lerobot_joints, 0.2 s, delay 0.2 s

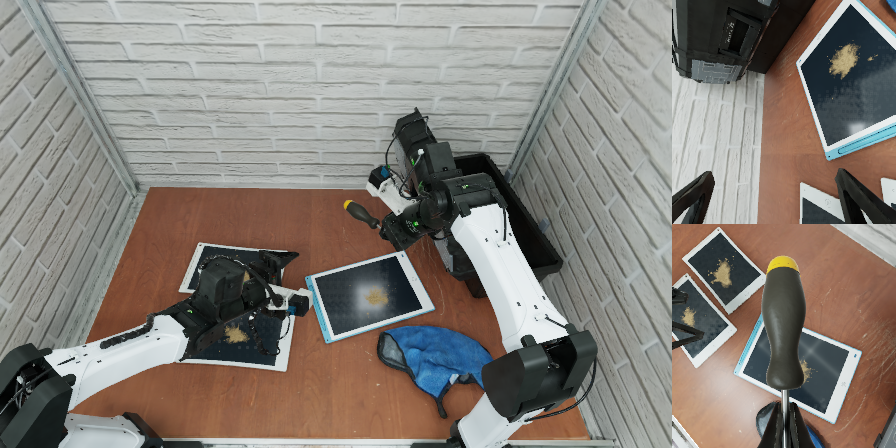R joints 15 93 103 -71 -18 -22, 354 -154 277, 36 43 -83, 68 -73 -9, 5. L joints -36 78 39 17 9 72, 318 34 176, 63 -67 -38, -52 -1 -86, 89. Camera -122 -52 885, 63 0 -77, 0 -100 1
{"right_j1.pos": 15.0, "right_j2.pos": 93.3, "right_j3.pos": 103.4, "right_j4.pos": -71.1, "right_j5.pos": -18.4, "right_j6.pos": -21.5, "right_grip.pos": 6, "left_j1.pos": -35.6, "left_j2.pos": 78.5, "left_j3.pos": 39.0, "left_j4.pos": 16.8, "left_j5.pos": 9.5, "left_j6.pos": 71.5, "left_grip.pos": 95}

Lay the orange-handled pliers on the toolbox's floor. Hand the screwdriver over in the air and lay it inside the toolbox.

{"right_j1.pos": 8.6, "right_j2.pos": 93.4, "right_j3.pos": 114.4, "right_j4.pos": -75.5, "right_j5.pos": -18.4, "right_j6.pos": -21.9, "right_grip.pos": 0, "left_j1.pos": -36.6, "left_j2.pos": 77.5, "left_j3.pos": 46.8, "left_j4.pos": -3.4, "left_j5.pos": 5.3, "left_j6.pos": 64.0, "left_grip.pos": 96}
